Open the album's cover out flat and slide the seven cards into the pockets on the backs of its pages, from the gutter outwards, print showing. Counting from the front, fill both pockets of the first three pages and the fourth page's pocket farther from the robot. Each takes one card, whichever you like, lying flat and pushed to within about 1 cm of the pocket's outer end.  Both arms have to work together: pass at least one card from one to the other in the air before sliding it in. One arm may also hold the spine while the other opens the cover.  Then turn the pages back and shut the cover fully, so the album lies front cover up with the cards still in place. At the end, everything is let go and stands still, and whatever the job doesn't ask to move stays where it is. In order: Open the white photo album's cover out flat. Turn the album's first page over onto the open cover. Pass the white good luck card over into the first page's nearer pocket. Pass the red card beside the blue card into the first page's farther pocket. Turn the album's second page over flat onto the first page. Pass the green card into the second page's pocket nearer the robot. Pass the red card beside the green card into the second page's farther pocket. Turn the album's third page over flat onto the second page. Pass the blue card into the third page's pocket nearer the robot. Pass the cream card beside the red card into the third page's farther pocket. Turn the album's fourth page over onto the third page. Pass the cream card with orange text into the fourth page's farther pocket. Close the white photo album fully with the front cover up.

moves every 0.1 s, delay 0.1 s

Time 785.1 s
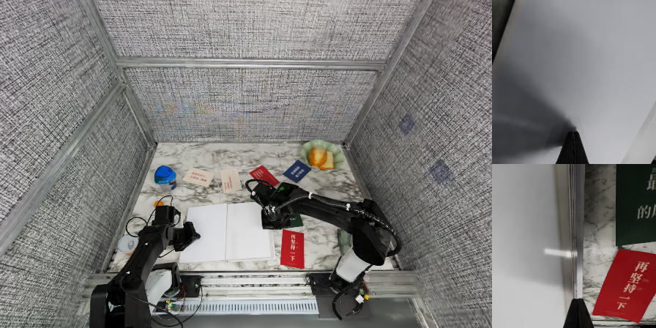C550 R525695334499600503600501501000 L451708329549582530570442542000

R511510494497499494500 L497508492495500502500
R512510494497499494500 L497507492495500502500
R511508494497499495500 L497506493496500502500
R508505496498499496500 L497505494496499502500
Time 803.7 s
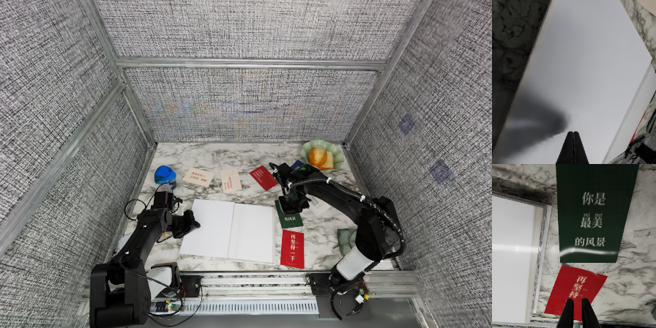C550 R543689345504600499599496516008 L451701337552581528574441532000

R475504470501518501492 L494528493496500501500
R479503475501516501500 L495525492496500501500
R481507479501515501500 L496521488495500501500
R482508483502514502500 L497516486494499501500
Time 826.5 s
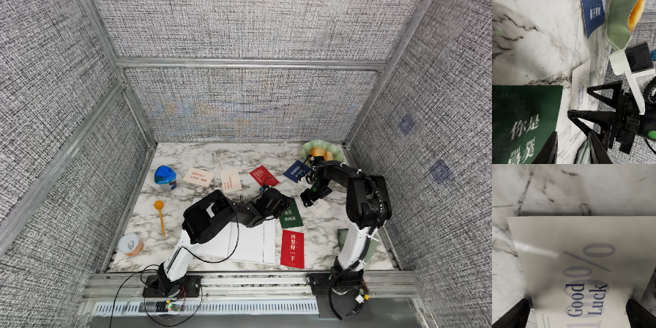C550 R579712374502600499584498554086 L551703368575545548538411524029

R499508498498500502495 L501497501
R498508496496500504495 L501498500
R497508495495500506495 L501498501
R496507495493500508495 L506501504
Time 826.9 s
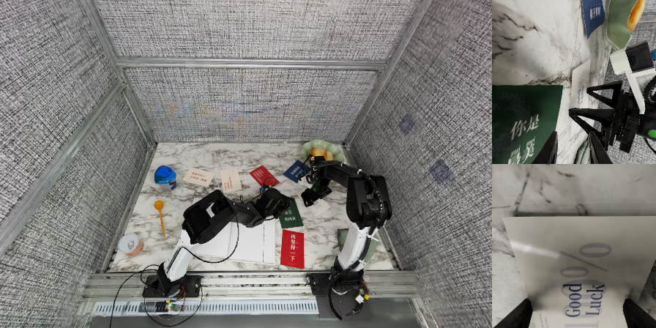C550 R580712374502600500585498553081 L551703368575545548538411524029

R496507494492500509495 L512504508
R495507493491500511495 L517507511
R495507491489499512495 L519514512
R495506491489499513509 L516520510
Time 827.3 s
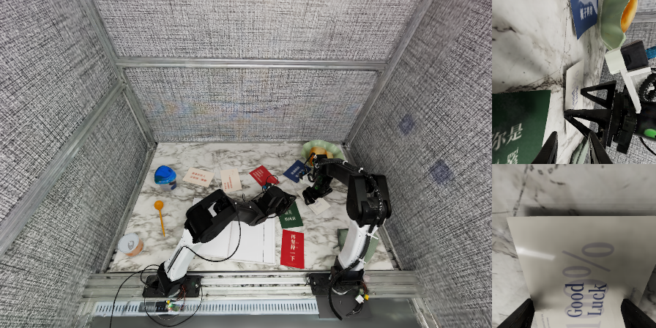C550 R580711375495600497585506552078 L556701371576542549536409522029

R495506491489499512495 L513520509
R495506491490499511495 L511516507
R495508490492498508495 L507512505
R495508491492498508495 L507510504
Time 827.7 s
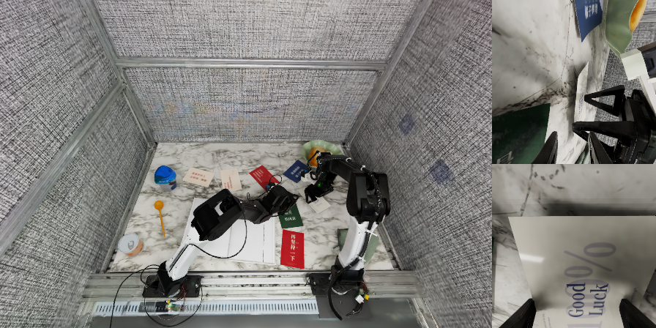C550 R580710376488599492585514551075 L559705373576543549537410523029

R496507491492498508495 L507512504
R496506492491498509495 L508513505
R496507492492499508509 L506514503
R497506493492499509500 L505513503
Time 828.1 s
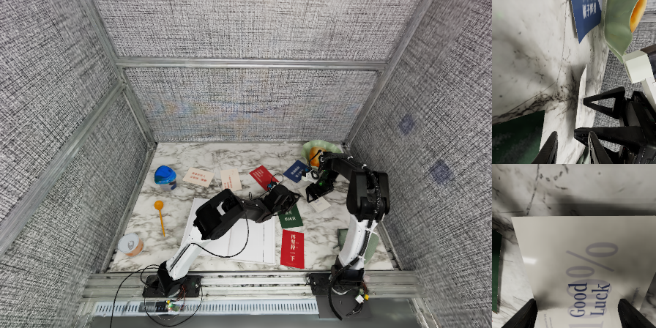C550 R580709376482598488583521551073 L561705375576543549537410522029

R498505494491499510495 L506512503
R497505494492498509495 L505511503
R497507493494498506495 L504511501
R497509493495498504495 L502511500
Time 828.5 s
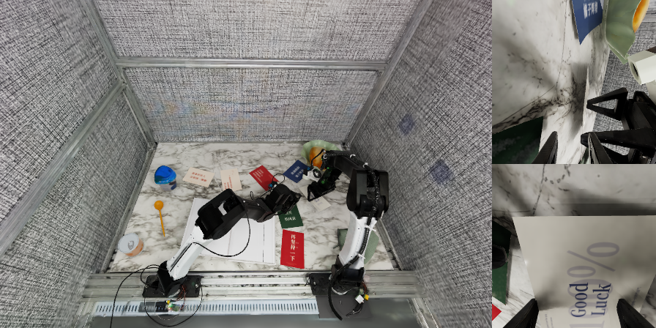C550 R581708376476596485582529550071 L562706376576543549537410522029

R497509493496498503495 L502510500
R497509493496498502495 L502510500
R497510494496498502495 L502509500
R498510494496498502495 L501509500
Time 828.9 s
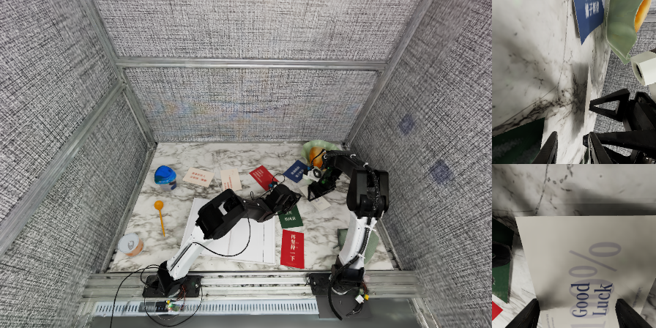C550 R580708376475596485582529550068 L562707376576543549537410523029

R498510494496498502495 L501506499
R498510494496498502509
R498510494496498501500
R498510494496498501500
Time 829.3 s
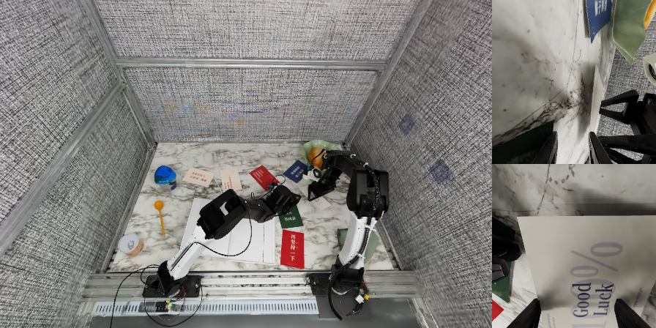C550 R580708376475596485582530550067 L562709375576545548538411523029

R498510494496498501500
R498510494496498501500
R498510494496498501490 L506502508
R498510494496498501490 L511505515500501499500
R498511494496498501492 L517505518
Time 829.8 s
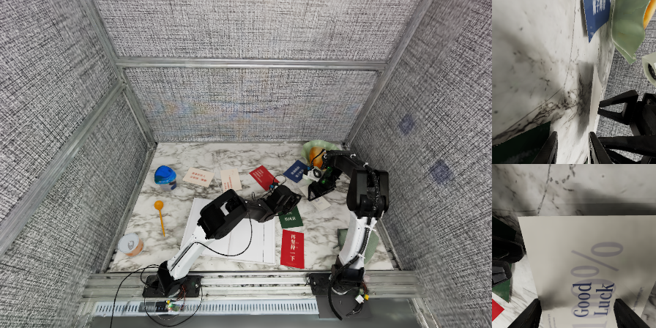C550 R580708376474595484581530550063 L564708376576544548537410523029

R500512495497498501500 L517506516
R500512495497498500500 L513505511
R497511493495498502500 L511503509
R495511491495498502500 L505504506500501501480
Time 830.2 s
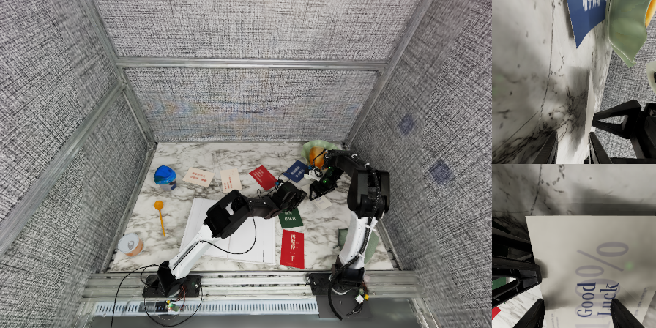C550 R582708377475596486582529549059 L571709381577543548536410522028

R495511491495498502500 L501505503499501502480
R495510491495498502500 L498506501499501502482
R496506492496499501500 L499500502500501500493
R495506492496499501500 L500499502
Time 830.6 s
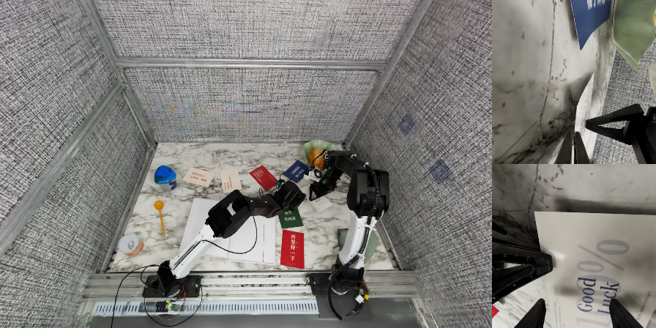C550 R582709377475596485582529550058 L571710381576545547538411523002

R495506492496499501500 L500499502
R495506492496499501500 L500498502
R495506492496499501500 L500498502
R495506492496499501500 L500498502
R497497493496499501512 L500499502
R499488494496499501512 L500499502
R502475497496499501516 L499493501
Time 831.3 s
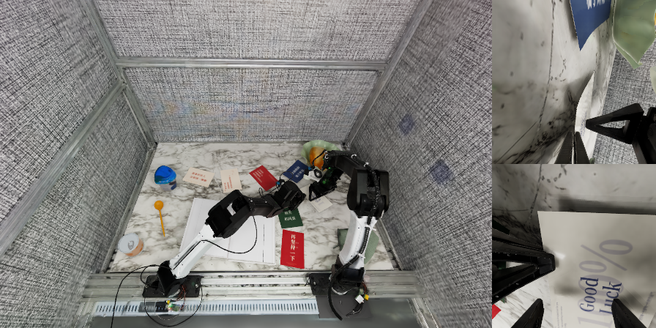C550 R581708376473595484581532549068 L572710381576545546539411522002

R507463501497499499509 L497488500
R508455503500499497505 L494474498
R508451502503499496500 L490462497
R500451495502506502500 L490463497
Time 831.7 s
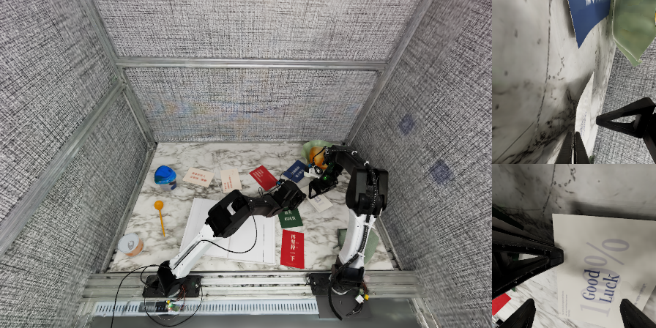C550 R581703377474595481580533550077 L572710381577545545539411522002

R492448491502513508500 L492465498
R485443490503518513500 L491461499
R480437492505522516500 L487460497
R476437491504523518496 L479457496500496500499
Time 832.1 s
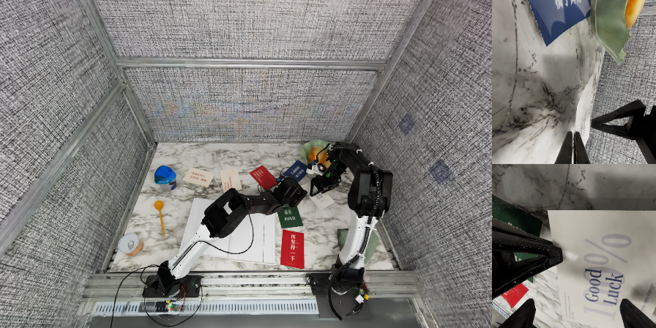C550 R580694376464592483583539540077 L571702381578544545538410522002

R474440489503524520500 L473453496500495497499
R473444489502524521495 L466461495500492494499
R473445488502525521500 L461470496500490492499
R471445490503525521500 L456476496500488490499
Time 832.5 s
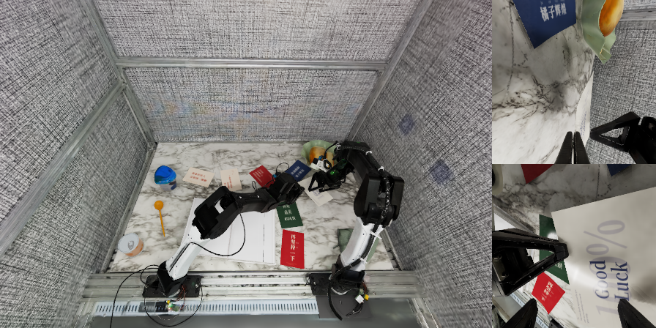C550 R574685372449585490582552524072 L564693379578542547536409523002

R471446492505525520500 L454476496500487487499
R478455498506518515500 L466472500502489488499
R477458499506518515500 L466467502503489487499
R474459498506519516500 L463465501503488486499
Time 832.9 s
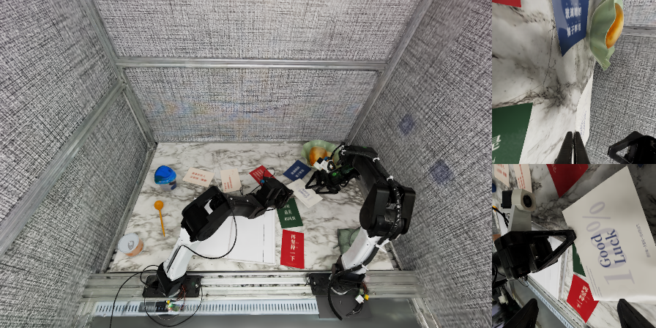C550 R567677368435576501576565506072 L552694376576539551529408527002

R479464497506516513500 L468471500502490488499
R476460498508517514500 L465471500502489488499
R472459499509518516500 L462471500502488487499
R476465498507514514500 L466477498502490489499
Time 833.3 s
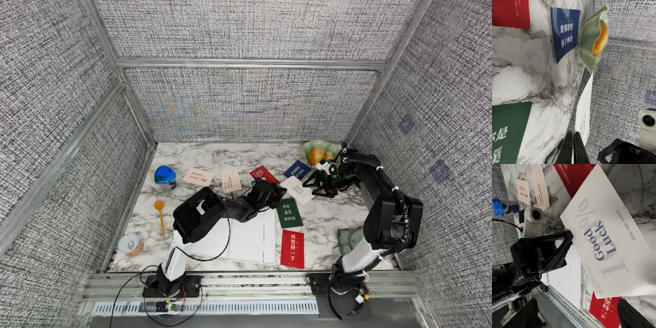C550 R562674365428569512568573492072 L543690376576533557520406528002

R475463500508516515495 L463474499502489488499
R474464502509518516495 L460473499502488487499
R478469500508514513500 L466477498501490489499
R476466502509516515500 L463475499502489488499
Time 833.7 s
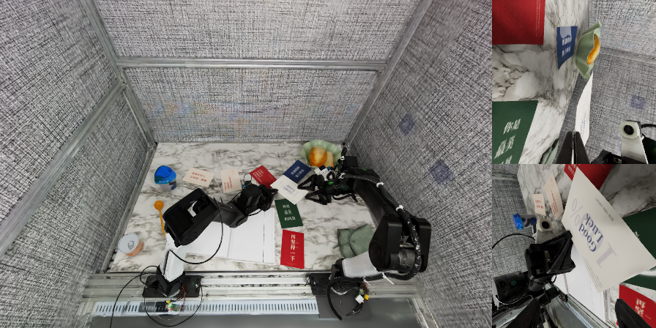C550 R554672360423560523556580479067 L531689374573527563510405530002

R475467505510518517500 L460475498502489487499
R479472502509514514500 L465480496501490489499
R478470504511516515500 L462478497502489488499
R478472509512519516500 L460476497502489487499
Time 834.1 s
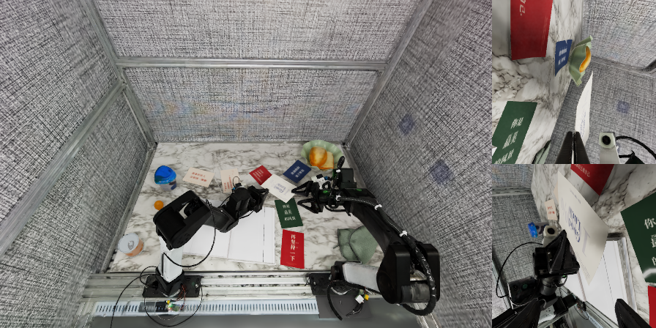C550 R548673357421552532544585472067 L523687374571522567502404530002

R482475506511516513500 L465481496501490489499
R482472509512519515500 L461479497501489488500
R482468513514522516500 L461479496502489487500
R484470509514518514500 L464483495501491489500
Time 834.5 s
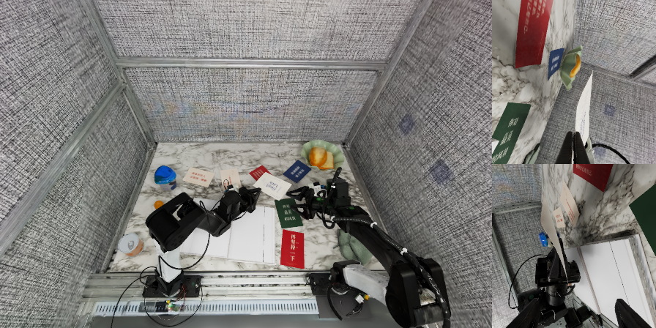C550 R540678353422545544531588465067 L512684372567516572492405529002

R485466519514514512500 L476483498501493491500
R487461531515511509500 L488483499502495493500
R485465531514508507500 L492486498501496495500
R485467525513505506500 L492490497501496496500
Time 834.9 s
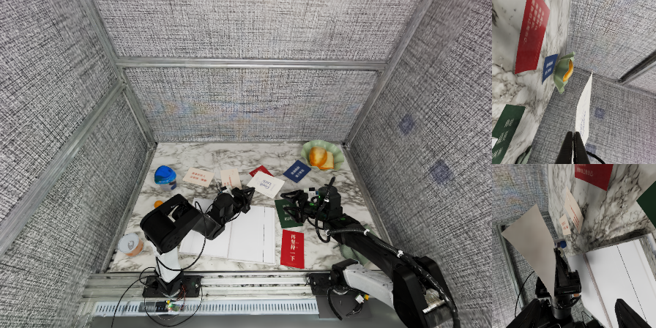C550 R535681356424542550524589462067 L508682373565512575486405528002

R488461523514505506500 L492491497500496497500
R489457522515504507500 L492491497500496497500
R489456521515503507500 L493493497500497497500
R489458520515503506500 L496497498
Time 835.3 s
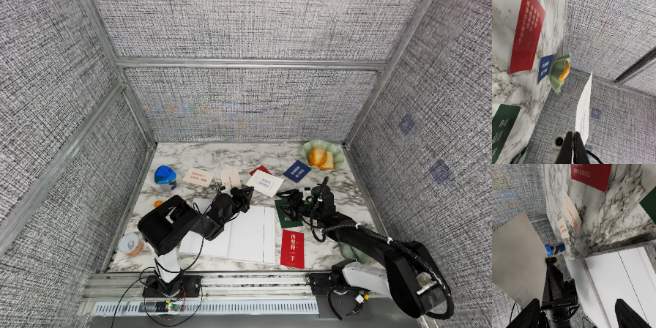C550 R533683358425542551524589461067 L507680372564510576484405526002

R489459519514503506500 L498502499
R489459519514502506500
R490459519514502506500
R492458517514502506500
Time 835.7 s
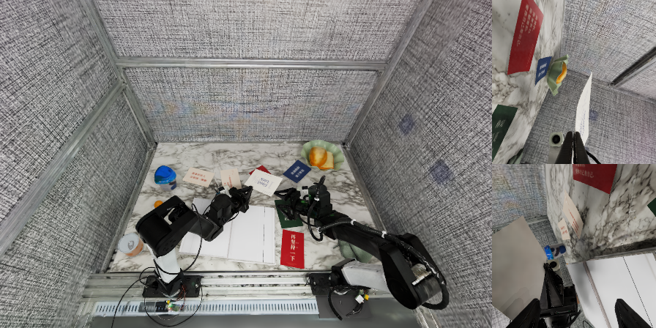C550 R530683360426542552524589462067 L506680372563510577482405527002

R493457514514502506500
R494457513514502507500
R494457512513502506500
R495458512513502506500
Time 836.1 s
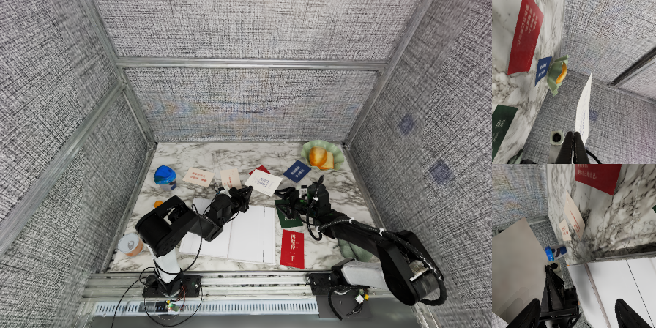C550 R530683361426541553523590463067 L506680372563510577482405527002

R495459512512502506500
R496463510511502506500
R497471506509501505500 L501503500
R497477505508500504500 L501507499498501503500
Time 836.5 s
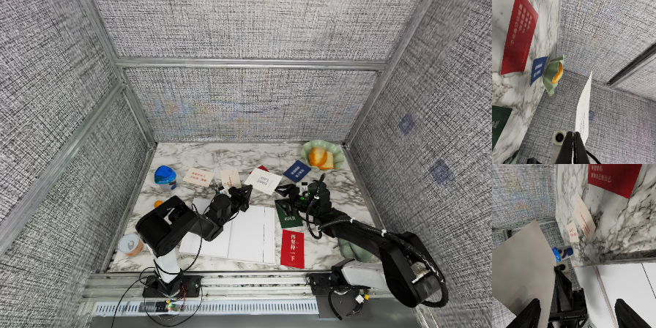C550 R529678363426537556521592466067 L505678373562507578479405524002

R497481504506500503500 L501510499497501504500
R497484503506499502500 L501511499497501505500
R498486503505499502500 L501512499497501505500
R498489502504499502500 L502514498497501505500
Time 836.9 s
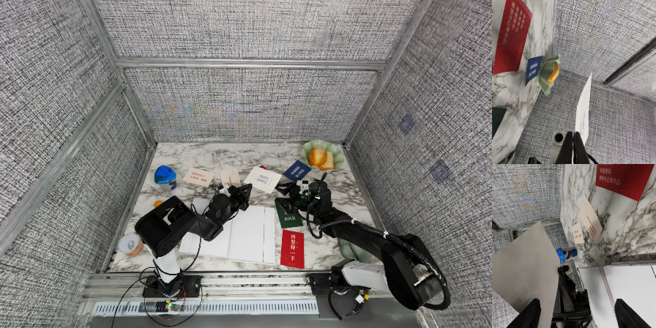C550 R529676364426535558519593469067 L505676373561505579477405523002

R498491502504499502500 L502514499497501505500
R498491502504499502500 L502513499497501505500
R498491501503499502500 L501513499497501505500
R498492501503499501500 L501513498497501505500
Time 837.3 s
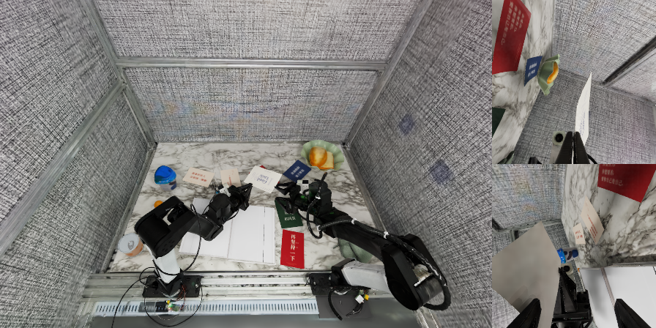C550 R529675364426534558519593469067 L505676373561504579477405523002

R498493500503498501500 L501513498497501504500
R498493500503498501500 L501513497497501504500
R498493500502498501500 L501513498497501504500
R498493500502498501500 L501512498497501504500
R498493500502498501500 L501512498498501504500
R497493500502498501500 L500512497498501504500
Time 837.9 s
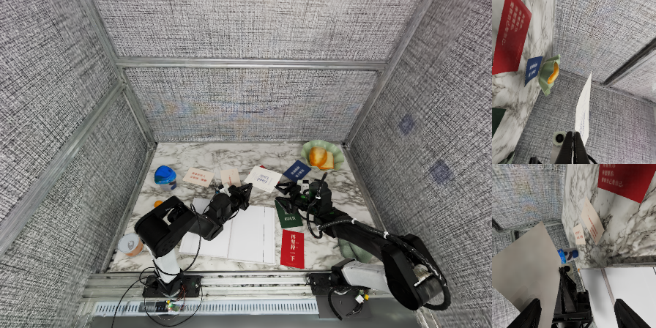C550 R530675364426534558519593469066 L505676373561505579478405523002

R497494500502499501500 L500511497498501504500
R497494500 L500512497498501504500
R498494500 L500512497498501504500
R498495500 L500512497498501504500
R498495500 L500512497498501504500
R498496500 L500512497497501504499
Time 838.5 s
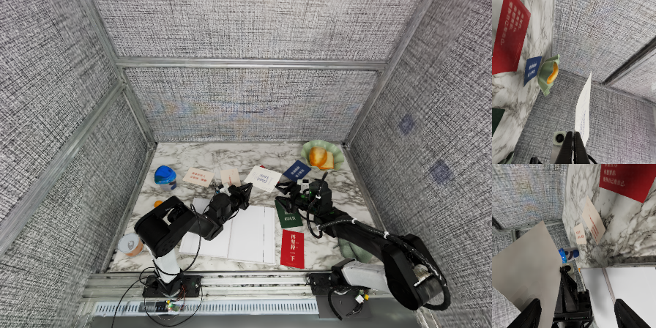C550 R529675364426534558519593470066 L505675374561504579477405523002

R498496499 L500513497497501504500
R499497499 L501513497497501504499
R499498499 L501514497497501504499
L501514497497501504499
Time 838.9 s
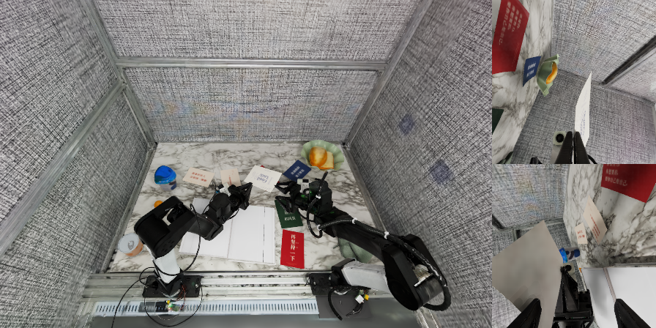C550 R529674364426533558518594471066 L505675374561504579477405522002

L501515497497501504499
L501515497497501505499
L501515497497501505499
L501515497497501505499
L501515497497501505499
R505498495 L501515497497501505499
R510497492 L501515497497501505499
R513497489 L501516497496501505499
R513503490 L500521497495501506499
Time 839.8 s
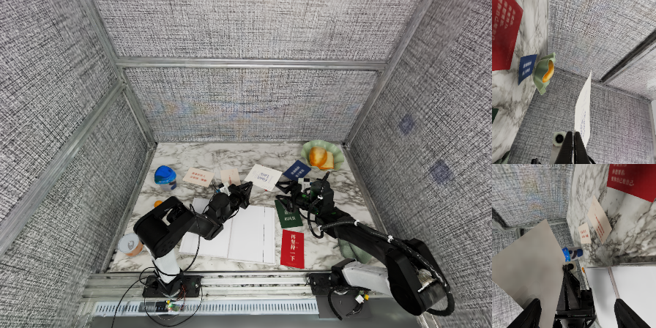C550 R530670364426530560517595473066 L505673374562501579475405521002

R512511490496499499500 L499526496494501507499
R515534493488502494500 L499502498
R517560499477505489526 L501463507509498488500
R517571502473507488526 L503450510513497484500
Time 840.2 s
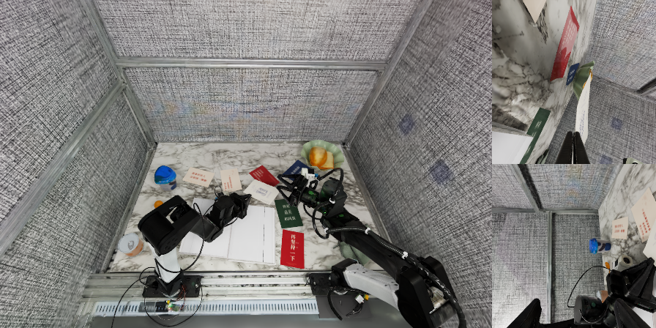C550 R528651360419509557508600497072 L505692370562527574496407538001

R518574504472508488515 L503450510513497484500
R519577504471509487500 L503451510513497484500
R519579505471509487500 L503454509512498486500
R519579505470509487500 L502462507511498488500
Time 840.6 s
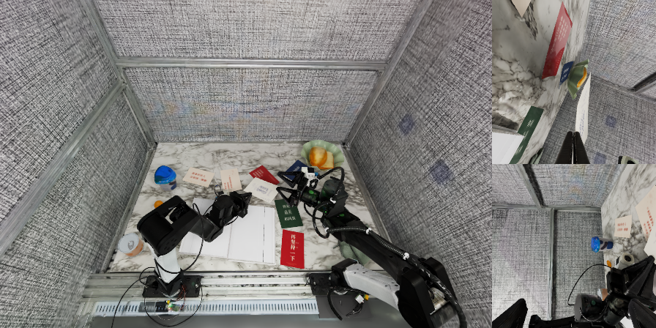C550 R528650359418508556508600499092 L506687371563521575490406534001

R519579505470509487500 L500472505508498491500
R516576502471508488500 L500481503506499494500
R511564499474506489500 L500488502504499496500
R508551496478504491500 L500492501503500498500
